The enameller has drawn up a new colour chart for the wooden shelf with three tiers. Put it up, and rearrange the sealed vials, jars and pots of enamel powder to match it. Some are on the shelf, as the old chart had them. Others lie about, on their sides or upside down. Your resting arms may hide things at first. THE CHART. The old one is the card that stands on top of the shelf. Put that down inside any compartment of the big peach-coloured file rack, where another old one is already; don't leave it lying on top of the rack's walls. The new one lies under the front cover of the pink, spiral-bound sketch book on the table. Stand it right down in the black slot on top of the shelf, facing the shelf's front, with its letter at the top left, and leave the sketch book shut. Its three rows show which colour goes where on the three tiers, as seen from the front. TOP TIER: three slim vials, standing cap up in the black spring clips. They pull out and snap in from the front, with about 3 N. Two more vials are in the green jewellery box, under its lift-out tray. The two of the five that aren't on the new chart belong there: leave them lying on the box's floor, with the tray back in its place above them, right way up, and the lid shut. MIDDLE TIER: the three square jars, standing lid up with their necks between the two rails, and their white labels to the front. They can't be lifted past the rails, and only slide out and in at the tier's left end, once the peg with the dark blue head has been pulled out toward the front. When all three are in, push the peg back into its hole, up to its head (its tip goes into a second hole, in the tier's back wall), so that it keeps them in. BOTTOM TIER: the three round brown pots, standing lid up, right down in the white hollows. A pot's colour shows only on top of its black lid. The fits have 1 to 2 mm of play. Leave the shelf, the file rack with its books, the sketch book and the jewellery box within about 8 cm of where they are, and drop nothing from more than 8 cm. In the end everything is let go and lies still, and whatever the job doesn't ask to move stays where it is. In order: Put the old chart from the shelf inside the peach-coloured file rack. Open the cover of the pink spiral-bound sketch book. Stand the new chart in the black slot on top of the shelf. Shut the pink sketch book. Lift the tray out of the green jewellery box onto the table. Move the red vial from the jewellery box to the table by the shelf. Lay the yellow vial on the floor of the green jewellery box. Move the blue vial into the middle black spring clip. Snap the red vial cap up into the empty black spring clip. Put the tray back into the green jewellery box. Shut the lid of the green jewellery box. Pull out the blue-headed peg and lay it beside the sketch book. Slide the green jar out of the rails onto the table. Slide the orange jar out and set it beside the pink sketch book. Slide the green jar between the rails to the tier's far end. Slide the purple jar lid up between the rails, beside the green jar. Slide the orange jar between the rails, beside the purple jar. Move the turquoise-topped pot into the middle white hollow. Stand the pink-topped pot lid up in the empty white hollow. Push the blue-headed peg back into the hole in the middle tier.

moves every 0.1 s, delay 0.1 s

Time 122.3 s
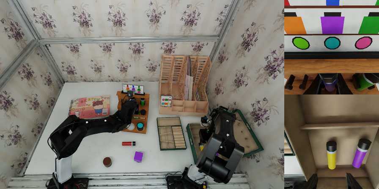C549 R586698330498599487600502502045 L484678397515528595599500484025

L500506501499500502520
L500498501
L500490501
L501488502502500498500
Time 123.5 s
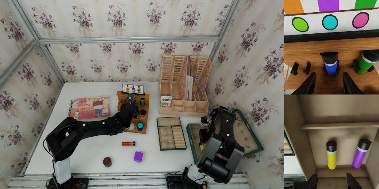C549 R586698330498599487600502502045 L483681389516536592598507480045

L493506443476528524500
L490508445474529526500
L490511446473530527500
L491508448474530526500
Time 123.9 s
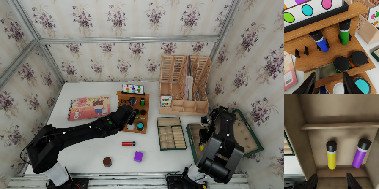C549 R586698330498599487600502502045 L483678375528557577587519455045

L491506450475530525500
L489506450475530524500
L489511450476530524500
L489515450476530524500
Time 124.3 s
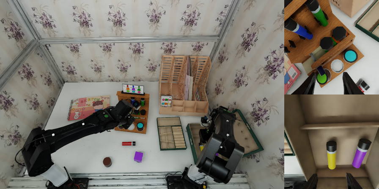C549 R586698330498599487600502502045 L484677362532579552562524425045

L489523450476530525500
L490531451475530526500
L489538451474530527500
L489540450474530527500
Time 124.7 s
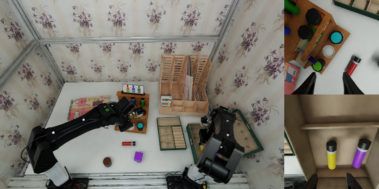C549 R586698330498599487600502502045 L482682352524593528535519408045

L494538453477528525500
L499536457479527522500
L502535467484521516500
L503536475488515511500
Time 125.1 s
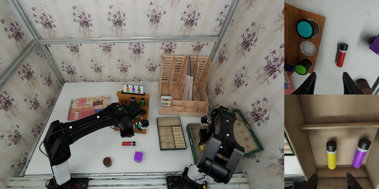C549 R586698330498599487600502502045 L485693343509599507508507401045

L497535480491508509500
L492536482492504508500
L491529484493502507500
L492522486494502505500
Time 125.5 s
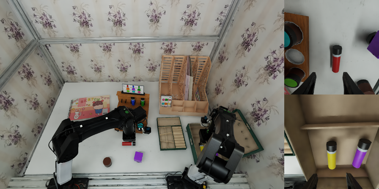C549 R586698330498599487600502502045 L484701340503600502502502400045

L495514488495502504500
L495511488495501503500
L495511488495501504500
L494511488495501504500
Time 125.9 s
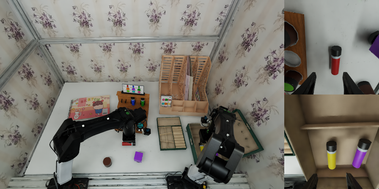C549 R586698330498599487600502502045 L484702340503600502501502400045

L495510489496501504500
L495507490497501503500
L497503494498500502500
L497501497
